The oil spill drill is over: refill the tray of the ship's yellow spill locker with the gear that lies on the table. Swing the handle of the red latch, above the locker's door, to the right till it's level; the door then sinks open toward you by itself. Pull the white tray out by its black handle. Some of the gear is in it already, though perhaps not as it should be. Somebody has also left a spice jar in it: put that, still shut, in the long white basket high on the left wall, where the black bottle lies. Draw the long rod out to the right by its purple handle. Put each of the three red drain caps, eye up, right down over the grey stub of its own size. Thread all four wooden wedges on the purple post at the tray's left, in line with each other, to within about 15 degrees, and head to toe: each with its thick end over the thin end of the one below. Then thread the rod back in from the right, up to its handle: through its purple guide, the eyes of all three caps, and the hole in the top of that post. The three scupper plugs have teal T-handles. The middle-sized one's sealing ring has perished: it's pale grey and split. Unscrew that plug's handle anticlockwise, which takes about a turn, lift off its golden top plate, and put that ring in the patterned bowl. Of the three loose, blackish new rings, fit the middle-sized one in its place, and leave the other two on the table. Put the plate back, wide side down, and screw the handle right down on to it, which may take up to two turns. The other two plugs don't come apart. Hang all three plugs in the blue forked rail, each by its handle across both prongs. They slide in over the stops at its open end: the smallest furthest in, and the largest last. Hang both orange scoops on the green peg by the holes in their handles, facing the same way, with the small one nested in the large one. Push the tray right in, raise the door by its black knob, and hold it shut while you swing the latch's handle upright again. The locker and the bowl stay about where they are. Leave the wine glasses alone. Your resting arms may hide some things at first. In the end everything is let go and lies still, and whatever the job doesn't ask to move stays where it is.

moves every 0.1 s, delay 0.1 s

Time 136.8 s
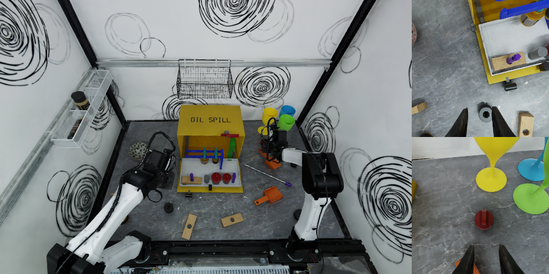C551 R590712410504568573600500495031 L461682340508587549597504477028

R498499515505503499500 L480477489500512495500
R498498513504502499500 L481475490501512495500
R498497511504502499500 L481476490502511495500
R498497511504502499500 L488478492502510495500
R498497510504502499500 L491480493502509496500
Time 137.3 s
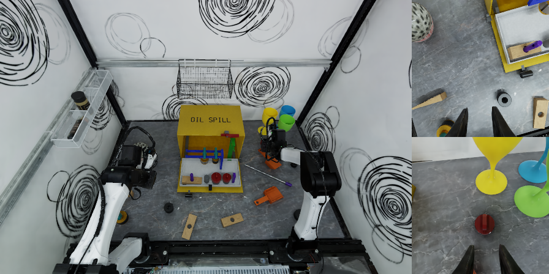C551 R589713412505567574600500494031 L443677338510589544596502474028

R498497510504502499500 L495482494502510496500
R499498508503501499500 L494483495502508495500
R500498505 L495483496503506495500
R501498503 L499484497503506495500
L501484497503506495500
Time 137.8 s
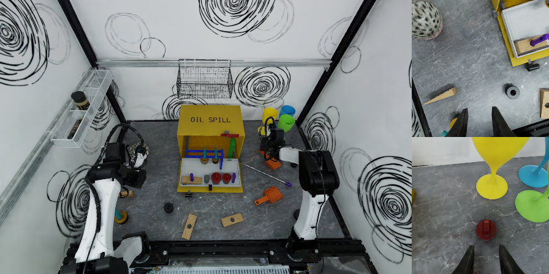C551 R589712414506565576600499493031 L436675337511590542595502470028

L502484498504505496500
L503485499504504496500
L504485500504503495500
L503485501504502495500
L503485502505501495500
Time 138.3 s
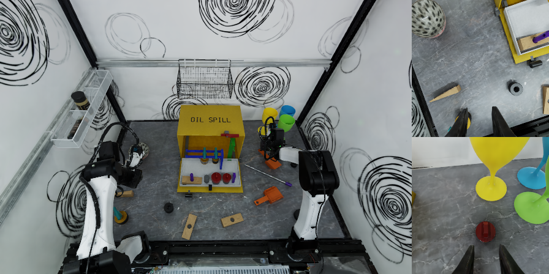C551 R589712415507565576600499492031 L432674337512591541595502469028

L505485501505501495500
L507486501505502495500
L509486501505502495500
L509487500505502496500
L510487500505502496500
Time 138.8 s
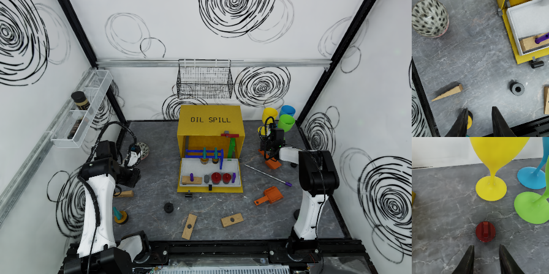C551 R589712415507565576600499492031 L431673337511591541595501470028

L510487500505502495500
L509488500505502496500
L507490500504502497500
L504494499
L502498500
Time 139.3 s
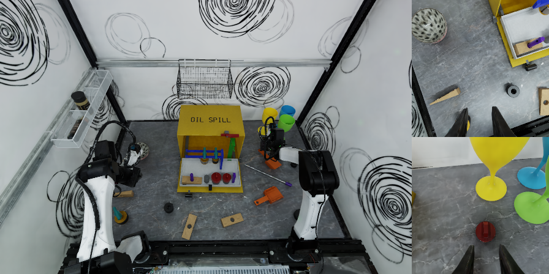C551 R589712415507565576600499492031 L433670337515588544595499468028

hold
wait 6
R500503503
R500505507501499500500
R501509512
R502511514501498500500
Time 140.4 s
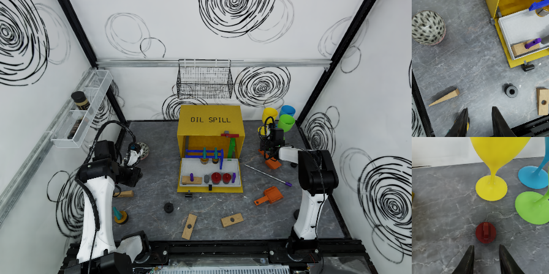C551 R589713416507565575600499492031 L434670337516588545595499468028

R502508515502498500500
R502502511503498500500
R502499510503498500500
R503499511503499500500
R503500512503499500500
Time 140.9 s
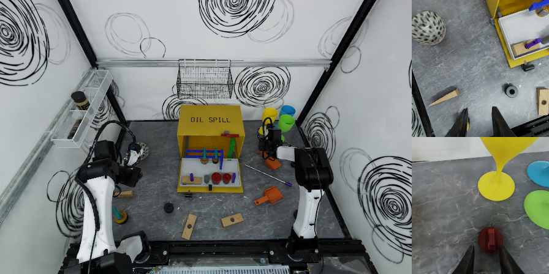C551 R588717419505566575600500494031 L434670337516588545595499468028

R504503511
R504502508
R505501508
R505500508
R506499507
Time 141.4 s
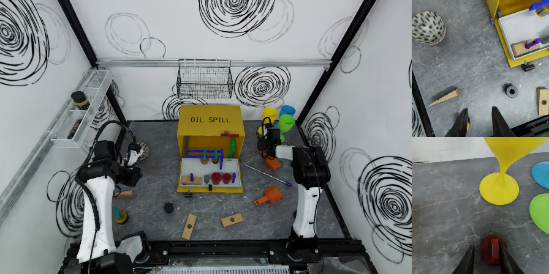C551 R587719422504566575600500495031 L434670337516588545595499468028

R506500505
R506499503
R506499503
R506500502
R506500502
R505500502
R503499501
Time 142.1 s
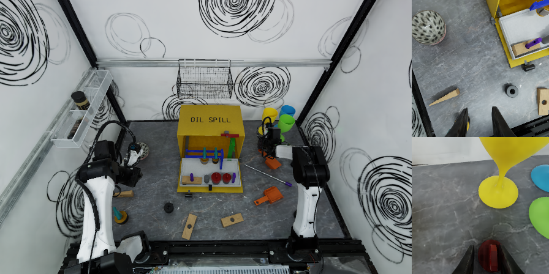C551 R588719423504565576600500495031 L434670337516588544595499468028

hold
hold
hold
R499500500500500500469
R499500500500500500469
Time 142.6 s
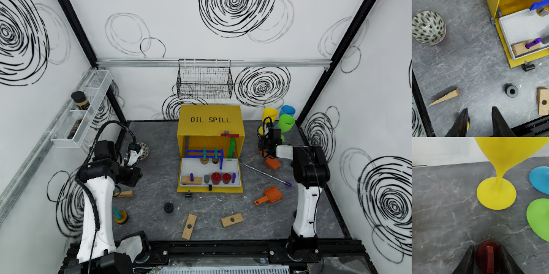C551 R589719423504564576600500495031 L434670337516588544595499468028

R499500500500500500489
R499500499500500500495
R499501499500500500495
R500501499500500500495
R500501499
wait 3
R500496498499500499495
R500492497498500499495
R498479488
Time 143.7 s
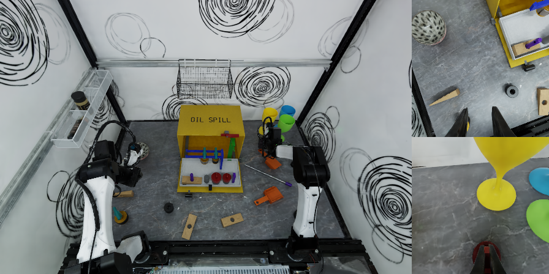C551 R589719423504564577600500495006 L434670337516588545595499468028

R497465480
R491454464499501500495
R486446455
R480451455501502500495
R479461458
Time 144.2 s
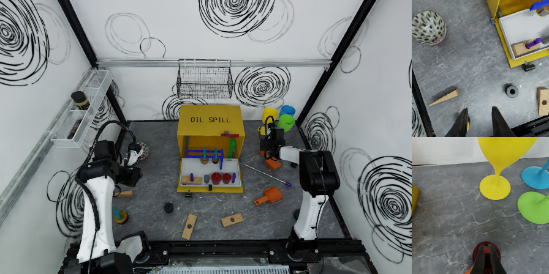C551 R587709413504566575600499496006 L434670337516588545595499468028

R481471460498504500495
R491484470497504500495
R491484470498505500495
R488482468499505500495
R482478461499504500495
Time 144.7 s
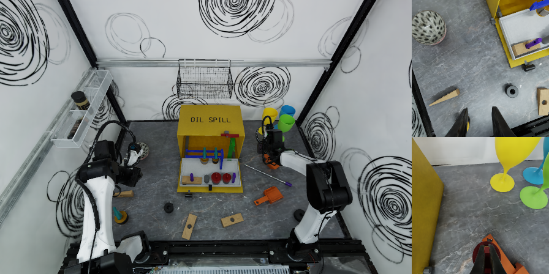C551 R579701401504566575600498496006 L434670337516588545595499468028

R486478472500504500495
R488479473500505500495
R487483470499505500495
R481484462499505499495
R477481461500504500495
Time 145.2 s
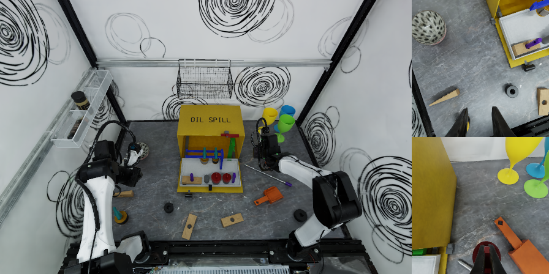C551 R570695390504566575600498497006 L434670337516588545595499468028

R478480462500505500495
R480482464500507500495
R480486464500507499495
R479487465500507499495
R480487467500506499495
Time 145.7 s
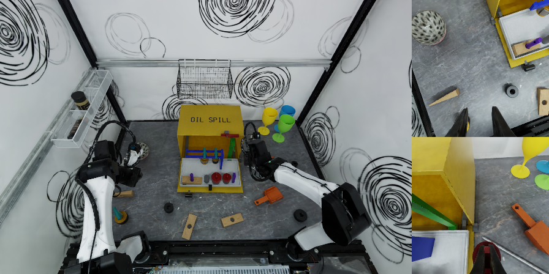C551 R555689377502566575600499499006 L434670337516588544595499468028

R479486470501506499495
R478484473502506500495
R479480478503507501495
R477481481504507501495
R476485482503507500495
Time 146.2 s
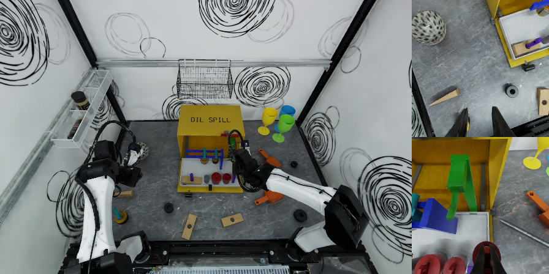C551 R541687366501566575600498500006 L434670337516588544595499468028

R475491482502506499495
R473495483501506499495
R472496485502506499495
R470496487503505500495
R481495491503505499495
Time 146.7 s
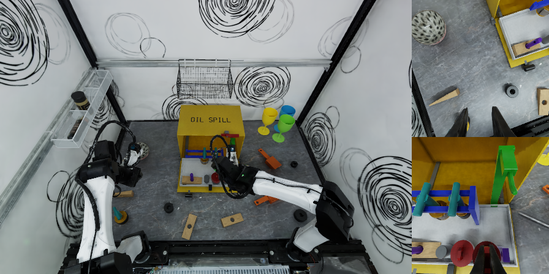C551 R525687359500566575600500501006 L434670337516588544595499468028

R482497494503505499495
R478498497503504499495
R474499497503503499495
R471504499503502499495
R474505502503503499495
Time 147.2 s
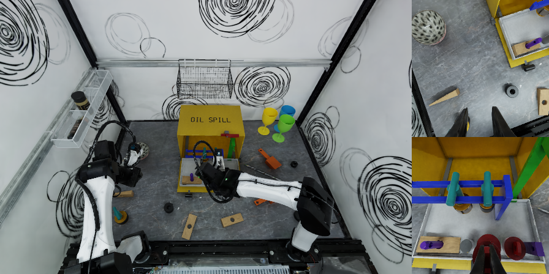C551 R512690356498566575600501502006 L434670337516588544595499468028

R483502504503503499495
R488503505503503500495
R491503506504504501495
R490502507505503502495
R493503505504503501495
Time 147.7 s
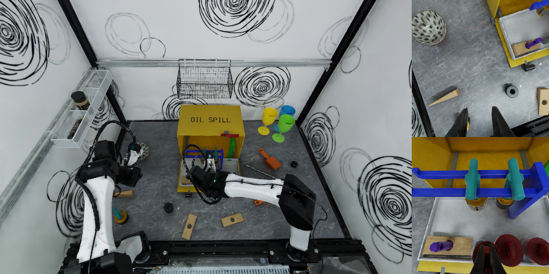C551 R504696357498566575600500502006 L434670337516588544595499468028

R498501503504503500495
R501501502504503500495
R503502501503503499495
R504503500503503499495
R507506498502503497495
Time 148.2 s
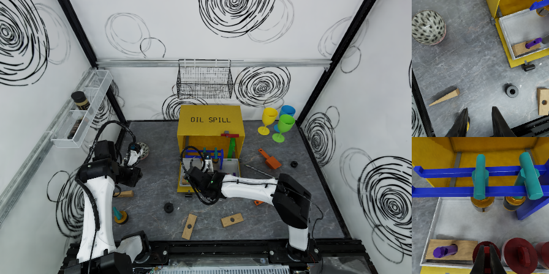C551 R502698358496565576600503502006 L434670337516588544595499468028

R509508497501503496495
R510508497501503495495
R509505498502503495495
R509503498502503496495
R508501498502503497495
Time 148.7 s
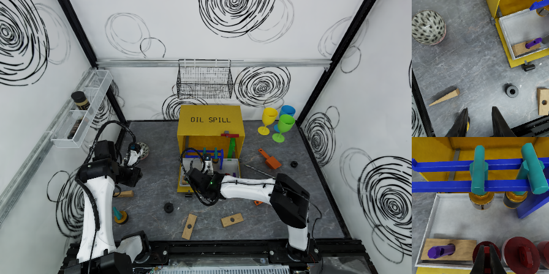C551 R502701358497566576600502502006 L434670337516588544595499468028

R508500498502503497495
R508500498502503497495
R508500498502503497495
R507500498502502497495
R506500499501502497495
